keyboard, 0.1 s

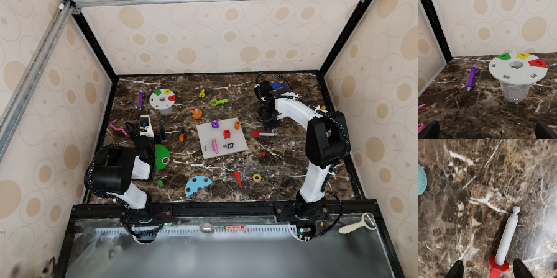R 250 844 526, 17 97 20, 28 15 -95, 51. L -277 803 502, -16 16 97, 98 13 14, 93. Camera 923, -2 88 47, 100 2 0

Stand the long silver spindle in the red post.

R> a2 k1 e2 j1 x3
